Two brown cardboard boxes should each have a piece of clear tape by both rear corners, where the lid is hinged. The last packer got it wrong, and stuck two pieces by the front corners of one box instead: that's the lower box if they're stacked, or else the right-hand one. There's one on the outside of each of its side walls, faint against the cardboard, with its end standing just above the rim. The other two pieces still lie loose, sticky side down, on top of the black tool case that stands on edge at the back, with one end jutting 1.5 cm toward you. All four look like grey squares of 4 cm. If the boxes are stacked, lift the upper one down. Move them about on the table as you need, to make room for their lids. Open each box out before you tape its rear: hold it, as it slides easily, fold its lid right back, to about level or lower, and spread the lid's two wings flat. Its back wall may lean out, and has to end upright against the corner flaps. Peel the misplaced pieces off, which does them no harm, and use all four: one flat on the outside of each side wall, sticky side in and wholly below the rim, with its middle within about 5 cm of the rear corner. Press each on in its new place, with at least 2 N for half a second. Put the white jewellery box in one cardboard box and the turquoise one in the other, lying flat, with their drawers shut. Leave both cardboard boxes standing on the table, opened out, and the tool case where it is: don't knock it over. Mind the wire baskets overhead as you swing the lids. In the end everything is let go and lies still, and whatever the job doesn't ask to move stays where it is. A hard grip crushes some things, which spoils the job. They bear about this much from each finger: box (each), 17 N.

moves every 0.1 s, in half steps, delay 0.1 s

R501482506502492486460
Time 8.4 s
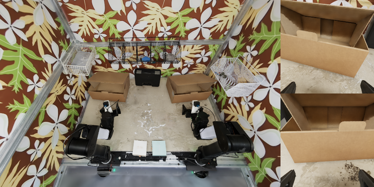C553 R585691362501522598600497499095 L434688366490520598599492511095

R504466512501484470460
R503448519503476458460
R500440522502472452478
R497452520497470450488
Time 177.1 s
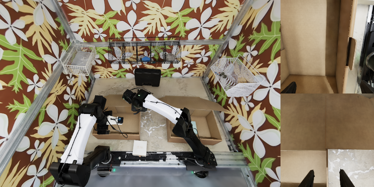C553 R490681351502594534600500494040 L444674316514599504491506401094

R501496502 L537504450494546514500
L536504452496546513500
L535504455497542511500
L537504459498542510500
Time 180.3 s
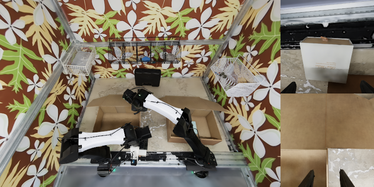C553 R490680351502594534600500494040 L486697291513599498401513510094

L496500502
L494500501
L494500501
L494500501
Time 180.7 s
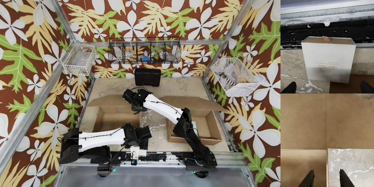C553 R490680351502594534600500494040 L487697291514599498402514511094

L494498501
L496498500
hold
L496502500
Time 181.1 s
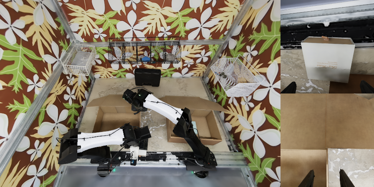C553 R490680351502594534600500494040 L487697291515599498402515512094

L496502502
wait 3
L500520500
L501540502
L504556503
L511562503
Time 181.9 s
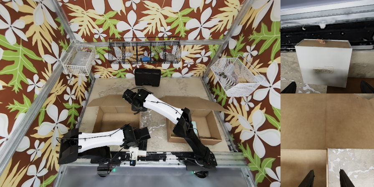C553 R490680351502594534600500494040 L485700291513599498402513512094

L517542507
L520520508504500494500
L524504508504500494500
L522502504
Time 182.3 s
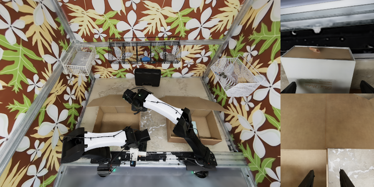C553 R490680351502594535600500494040 L485707291512599498402512512094

L521502503
L524502503
L526498502
L530494502
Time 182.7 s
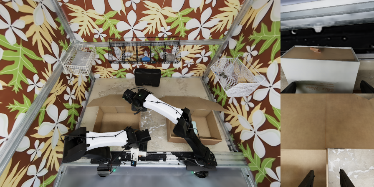C553 R490680351502594535600500494040 L486708291511599498401512512094

L532500502502498495500
L530508502502498495500
L529514503502498495500
L528522502
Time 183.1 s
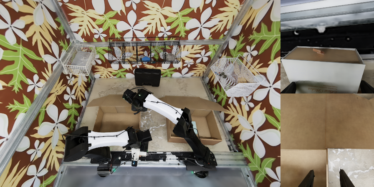C553 R490680351502594535600500494040 L487708291512599498402512513094

L521534503503496514500
L512542501503496532500
L500538500503496532500
L482530500503496528500
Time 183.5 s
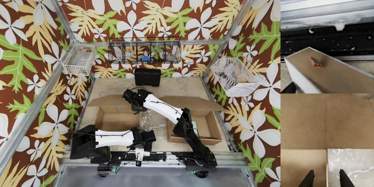C553 R490680351502594535600500494040 L494710291511599499401511514094

L469522500503496519493
L469522500503496519493
L469524500503496519500
L464524500503496519500
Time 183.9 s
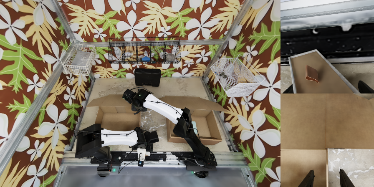C553 R490680351502594535600500494040 L495711291509600499401509513087

L467522501503498519500
L464524500503498519500
L467522501503498519500
L465524502503498519500
L462494497501498520500
L458464492501496520500
L454436490501496520500
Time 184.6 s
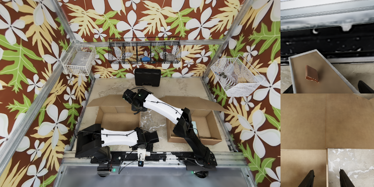C553 R490680351502594535600500494040 L493710291505600500401505512087

L468434490501496511500
R500508500498500501500 L483418493501490502500
R499516498496500500500 L487410496499484498500
R499522498494500501500 L489398497498478496500
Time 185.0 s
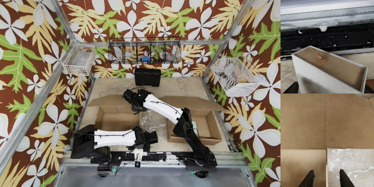C553 R491681351503594534600499494040 L488701290498600501400498509087

R495516498 L491416496498480496500
R493522499493498504500 L487416496499478498500
R493522499491498505500 L481414494497476499500
R491526500491498505500 L482400496498472496500
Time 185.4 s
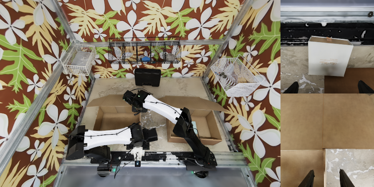C553 R491683350504594533600498494040 L486690290498600501400498501087

R492526497491498505500 L487416496497476495500
R491534496488498504500 L469424500498468496500
R491542496487498505500 L453430504497460499500
R490548498487498505500 L434446511496450497500
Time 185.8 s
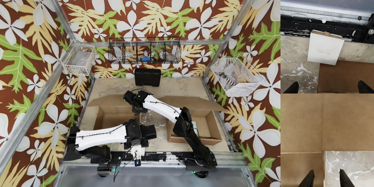C553 R491686350503595530600499494040 L483679290498600502401498489087

R492554497484498504500 L422462519497444495500
R489556497484498504500 L414482521498442496500
R488554495484496504500 L412496518496444497500
R488554495484496504500 L420498523497444499500
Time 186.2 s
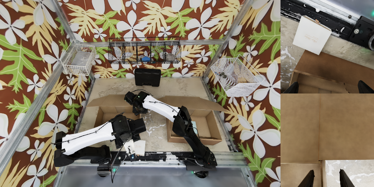C553 R491693351503597525600498493040 L471674294499600502407500462087

R488554495482496505500 L425498529498446496500
R490554494482498505500 L430496538498448496500
R493554495482498505500 L432498544500450496500
R492542493487498505500 L440496551500454496500
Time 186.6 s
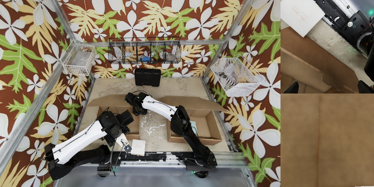C553 R491700351502598519600499494040 L456674301497600501428499431087

R490528494491496505500 L446496557500458496500
R490516494493496504500 L467496541502476495500
R491510496493496504500 L471494549502478495500
R493510495493498504500 L472490559505474493500
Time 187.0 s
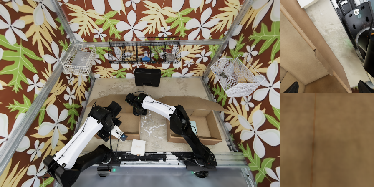C553 R490702351502598517600499494040 L446675308496600498445496417087

R493510495495498503500 L478488558507476492500
R494508496495498503466 L478484567511474490500
R495504498496498502466 L473482574512470492500
R496500500499500503484 L476484566512474492500
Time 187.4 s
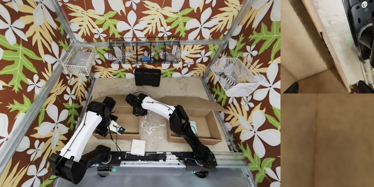C553 R489703350500599515600501496005 L439675315496600495463494407087

R500506500 L476486568514474493500
R500504500 L477486565514476493500
R500504500 L475484569512472494500
R502504499 L486484556512482494500
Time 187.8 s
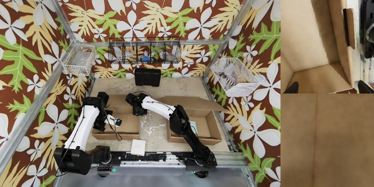C553 R489703350500599515600501496005 L434675322496600495475494403087

R502504499 L491486549512484494500
R502504499 L491484545512484494500
R504504498 L490484546512482494500
R504504498 L491486543512482494500
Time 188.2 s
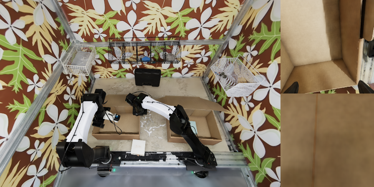C553 R489703350500599515600501496005 L431674326497600495483495402087

R504504498 L493486539512484494500
R504504498 L495486539512486494500
R504504498 L495486539512486494500
R504504498 L495486539512486494500
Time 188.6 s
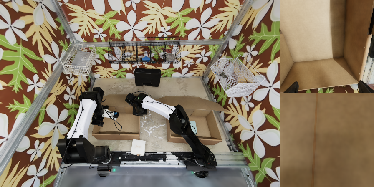C553 R489703350500599515600501496005 L429674329497600495490495401087

R504504498 L496486536512488494500
R504504498 L500486531512492494500
R504504498 L503486528512494494500
R504504498 L506486526511496495500
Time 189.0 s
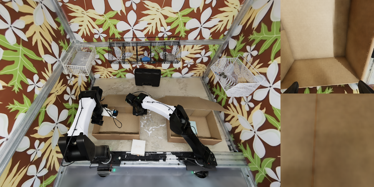C553 R489703350500599515600501496005 L428674331497600495493495400087

R504504498 L506486526511496495500
R504504498 L506488524511496495500
R504504498 L505488522511496495500
R504504498 L506490520511496495500
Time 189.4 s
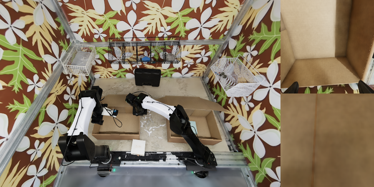C553 R489703350500599515600501496005 L428674332497600497494496400087

R504504498 L503494514507498496500
R504504498 L502496508
R504504498 L500498504
R504504498
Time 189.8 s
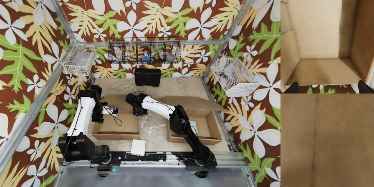C553 R489703350500599515600501496005 L429673334499600500495500400087

R504504498
R504504498
R504504498
R504504498499500498535 L519502475500514500507
R504504498499500498535 L539502453500530500507
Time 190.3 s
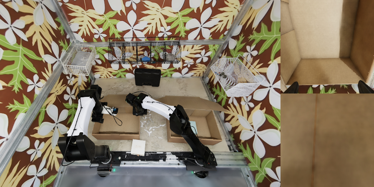C553 R489703350499599515600501495020 L429673334499600501495501400090

R502500499499500498520 L537504450498530501500
R500492500 L545502439498538501500
R501492502 L548506431496542502500
R501492502 L539510435494536501500
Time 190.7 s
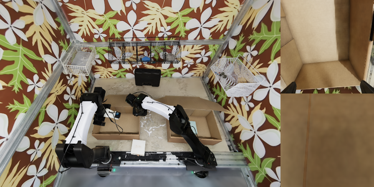C553 R489704350500599514600501495039 L436672328500600503478503402094

R500474500506498499500 L540508428495538503500
R500454500513498498500 L541508425493540504500
R498454501513498500500 L534510435493536504500
R497436504519500502500 L533510432493536504500
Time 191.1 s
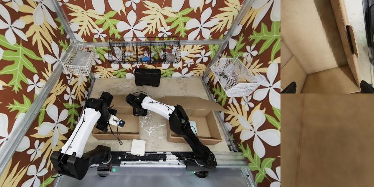C553 R491704350502599514600499495039 L443672320501600504460504408094

R496420500521500503500 L535512428494538505500
R493420499521500505500 L530512435494532505500
R491404500524498508500 L532510434494532505500
R494396501526500507500 L534510435494534505500
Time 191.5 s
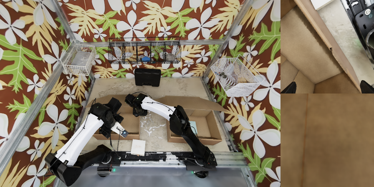C553 R491701349504598518600496495039 L451672312502600503442504419094

R495408503523500506500 L526512446495528507500
R494406501523500506500 L527512448495528507500
R496404497525500505500 L534512451496530506500
R498396496528500506500 L551512447496544506500
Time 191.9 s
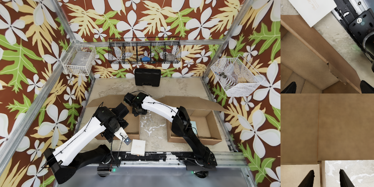C553 R490693350504597525600497495039 L458673305503600502428503431094

R500386496530500505500 L558514455496544506500
R499400498524500508500 L566512466497544504500
R501422502520500508500 L574506473499544498500
R529432492516500505500 L569500481500542496500
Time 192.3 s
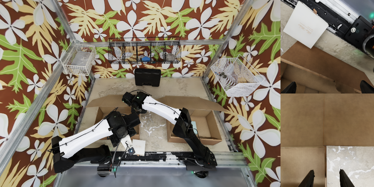C553 R490684349504594533600498495039 L468675297498600498413498452094

R554428483518500504500 L561500482499538494500
R571418477521500505500 L552502483500536496500
R553416489522500511500 L539502484500530496500
R550418492523500511500 L534510487500530496500
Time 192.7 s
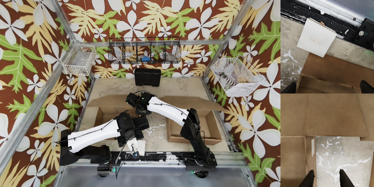C553 R499679344507594535600495495039 L478675295499600498405499468094

R554430491522500509500 L529520490501532493500
R568438483521498505500 L529526487501536493500
R555440490519498506500 L520528487502532495500
R557432493522498507500 L512544489502532495500
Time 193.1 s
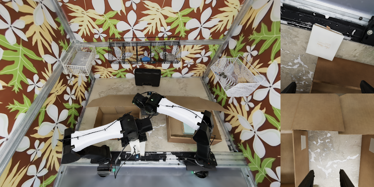C553 R509671340505592540600497495039 L483677294504600498402503482094

R559434492522498507500 L505556493502532495500
R565440487520498503500 L502560495503532492500
R560440490520498503500 L504550495503530487500
R539452498517500503500 L507528496503524487500
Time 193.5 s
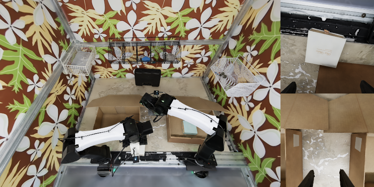C553 R518665338503589545600499495039 L483686293504600498400504494094

R523468502513500503500 L507526496503522487500
R513482504509500500500 L505530497503522489500
R511484503509498500500 L498536496503520492500
R511484503509498500500 L499532498503518492500
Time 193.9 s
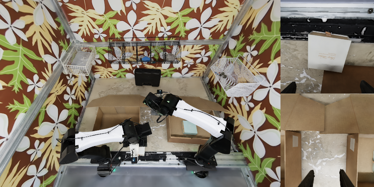C553 R520663337503588547600500494039 L484691293508600498400508503094

R511484503509498500500 L502526499503516492500
R506480504508500503500 L500522500503516492500
R502482504507500505500 L499522498503514492500
R499488503505500504500 L496522497501514493500
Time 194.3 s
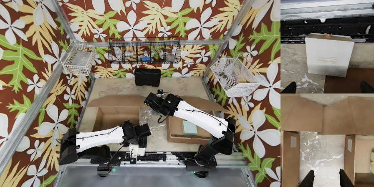C553 R521662337504587549600499495040 L485694293511599499401511508094

R497496504 L496520497502512495500
L496514497500510496500
L495510496501508497500
L494508496501506497500
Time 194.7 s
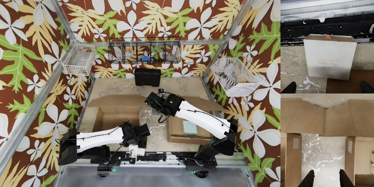C553 R521660338502586551600501495040 L485696293513599499402513512094

L491508496
R500504500 L490506494
R499504498 L490506494
L491504496
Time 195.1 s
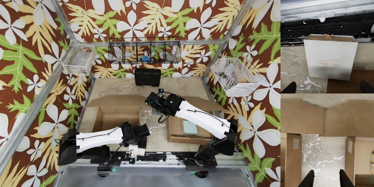C553 R521660338502586551600501495040 L485696293514599499402514513094

L494504496
hold
hold
hold
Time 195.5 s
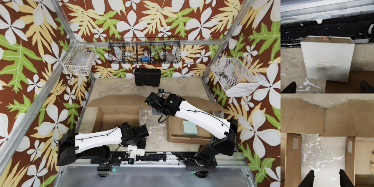C553 R521660338502586551600501495040 L484697293514599499402514514094

hold
L500512500
L500526500498500496500
L498538501
L501540502499500494500
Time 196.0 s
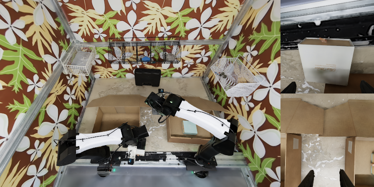C553 R521660338502586551600501495040 L483700292514599498402514515094

L507522505501500493500
L510518506502500490500
L513516507502500490500
L507522505500498491500
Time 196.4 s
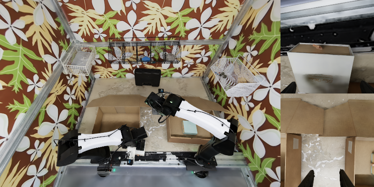C553 R521660338502586551600501495040 L483705292516599498403517515094

L506516504
L507506505
L507500505
L507498505
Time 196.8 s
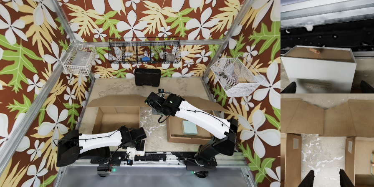C553 R521660338502586551600501495040 L482707292518598497403518515094

L505498504
L506498504
L510498502
L513498500
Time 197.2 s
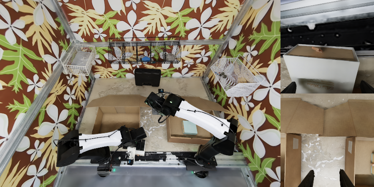C553 R521660338502586550600500495040 L483707292518598497403519515094

L518498500
L520498499
L522496500
L522492500
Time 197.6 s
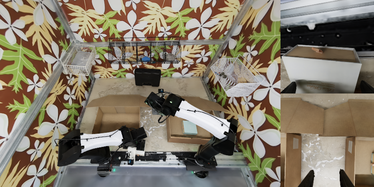C553 R521661338502586550600500495040 L483708292518598497403518515094

L521492501
L517492503
L514494502
L514492502
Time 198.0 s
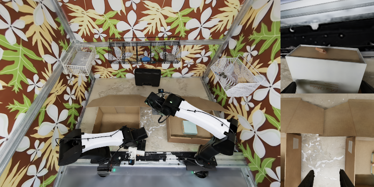C553 R521661338502586550600500495040 L484708292518598497403518514094

L514494502
L510494502
L505498502
hold
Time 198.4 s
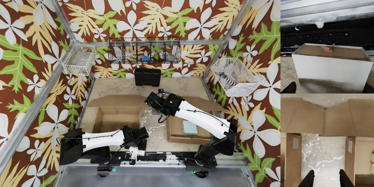C553 R521661338502586550600500495040 L486707292519598497403519514094

hold
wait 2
L503500501
L504498500
L506498499501500502500
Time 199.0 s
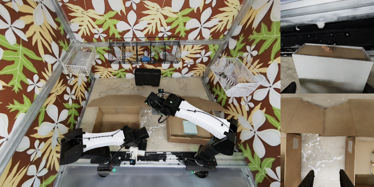C553 R521661338502586550600500495040 L486707292518598497403519514094

L507498501
L507502501502500508500
L504508500503500514500
L504512500503500519500
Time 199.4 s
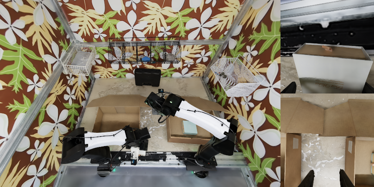C553 R521661338502586550600500495040 L488707292517599497403517514094

L498514501505498522500
L494516501505498522500
L492516502505498522500
L487518502502498517500
